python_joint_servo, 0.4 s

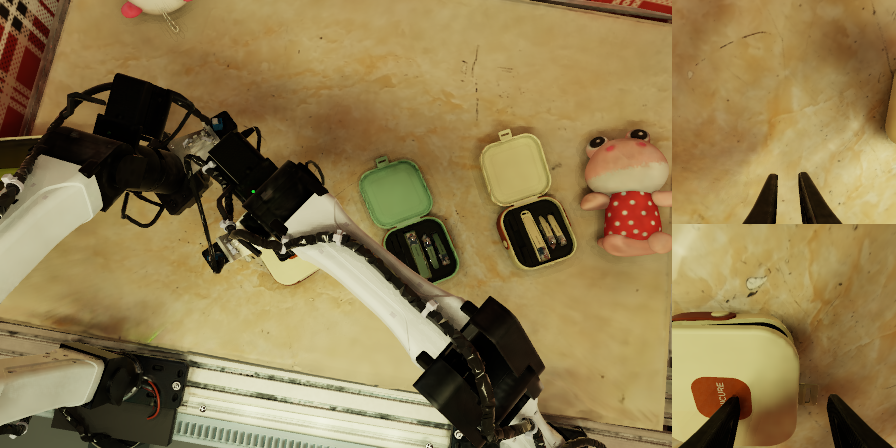R joints 56 132 112 -60 0 -78, 271 104 58, 8 15 -98, 73 67 16, 61. L joints -8 92 57 -41 10 34, 314 234 67, 21 -20 -96, -69 -73 1, 14. Camera 153 -4 750, 18 3 -98, 16 -99 0
right.servo_j([0.984, 2.298, 1.948, -1.043, -0.002, -1.356])
right.gripper.move(0.061)
left.servo_j([-0.141, 1.597, 0.990, -0.710, 0.169, 0.585])
left.gripper.move(0.014)

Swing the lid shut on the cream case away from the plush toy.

right.servo_j([0.978, 2.369, 2.016, -1.074, -0.029, -1.369])
right.gripper.move(0.062)
left.servo_j([-0.141, 1.577, 1.011, -0.733, 0.197, 0.600])
